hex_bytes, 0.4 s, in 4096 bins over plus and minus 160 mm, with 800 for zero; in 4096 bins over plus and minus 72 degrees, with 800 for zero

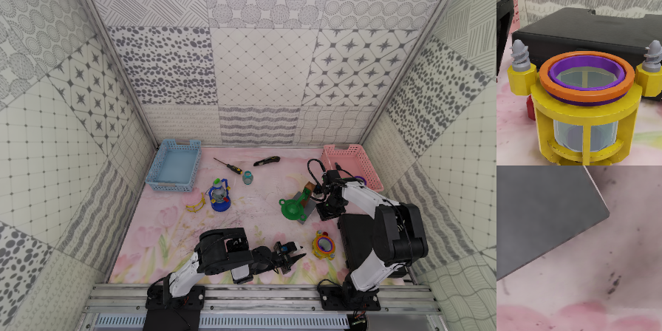R 337 841 401, 1 100 0, 96 -1 30, 22. L 206 820 251, 95 10 29, 29 1 -96, 22. Camera 886, 1 77 63, 100 -1 0

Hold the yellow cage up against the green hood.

800800800800800800D358007FE7FE800800800C48
